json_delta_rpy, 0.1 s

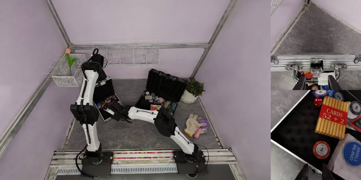R 305 221 62, 40 46 -79, 90 -37 24, 21. L 469 323 289, 46 28 -84, 55 -83 3, 36. Camera -118 56 879, 63 -1 -78, -2 -100 0

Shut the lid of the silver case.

{"right": {"position": {"x": -5.5, "y": -21.7, "z": 8.3}, "rotation": {"roll": 0.2, "pitch": -0.2, "yaw": -0.2}, "grip": 0.29}, "left": {"position": {"x": -7.2, "y": -4.8, "z": 4.7}, "rotation": {"roll": 1.5, "pitch": -2.2, "yaw": -0.1}}}
